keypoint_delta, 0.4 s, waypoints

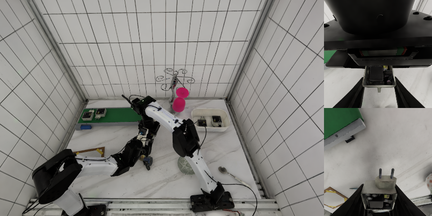R -82 743 483, 3 100 2, 92 -2 -39, 59. L -99 747 442, 34 41 85, 93 1 -38, 59. Camera 860, -2 74 67, 100 2 0

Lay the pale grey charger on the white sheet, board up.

R501500501480501507519500491 L501498502489499503516499494
